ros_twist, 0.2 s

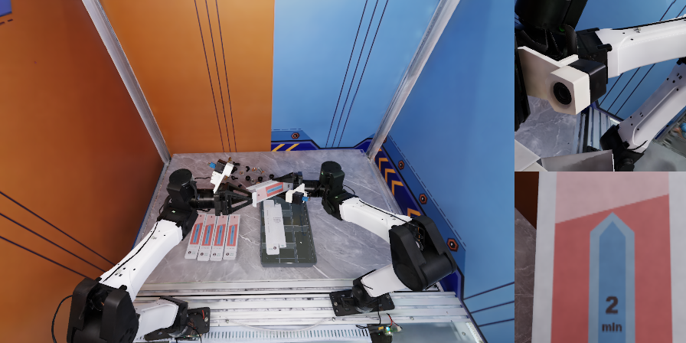R 324 -55 268, 23 97 -6, 56 -8 82, 48. L 235 41 342, -9 -100 -1, -84 7 53, 39. Camera -123 35 847, 67 -4 -74, -10 -99 -3

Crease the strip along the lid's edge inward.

right_twist: {linear: {x: -0.022, y: -0.022, z: 0.005}, angular: {x: -0.14, y: 0.02, z: -0.20}}
right_gripper: {position: 0.036}
left_twist: {linear: {x: 0.013, y: 0.067, z: -0.003}, angular: {x: 0.11, y: -0.03, z: 0.16}}
left_gripper: {position: 0.079}
